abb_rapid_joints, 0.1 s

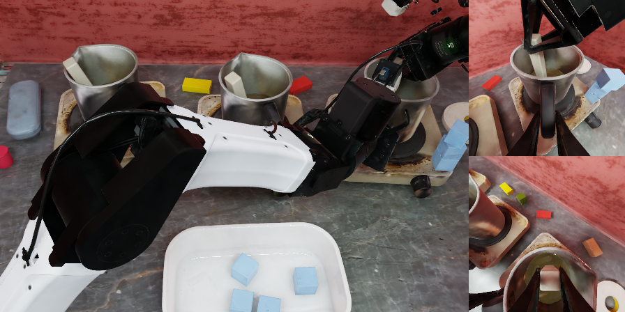R joints -2 114 98 -38 -25 -34, 513 -250 173, 54 39 -74, 63 -77 5, 23. L joints -55 136 100 11 -19 -9, 414 -205 124, 75 -53 -40, -57 -82 1, 18. Camera -85 29 599, 67 -2 -74, 0 -100 2
T_ROB_R: MoveAbsJ [-1.9,114.3,97.7,-37.6,-25.0,-33.6], vmax, fine, tool0;
T_ROB_R: g_MoveTo 22.8;
T_ROB_L: MoveAbsJ [-55.4,135.7,100.1,11.0,-18.9,-9.1], vmax, fine, tool0;
T_ROB_L: g_MoveTo 17.5;

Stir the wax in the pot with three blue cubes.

T_ROB_R: MoveAbsJ [-3.1,108.8,90.9,-39.2,-26.3,-34.4], vmax, fine, tool0;
T_ROB_R: g_MoveTo 0.0;
T_ROB_L: g_MoveTo 0.0;
